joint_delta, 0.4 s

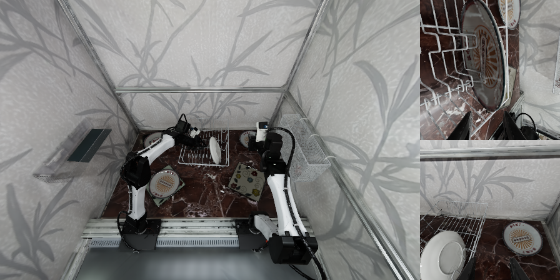R joints -2 60 62 -20 -9 0, 360 -292 356, 95 13 -30, 12 -99 -5, 35. L joints -26 120 104 -39 41 -36, 419 -25 186, 10 -78 -62, -11 -62 77, 33. Camera -127 -72 905, 64 1 -77, 0 -100 -1

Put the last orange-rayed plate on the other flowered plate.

R500500500500500500501 L496501512547515501501
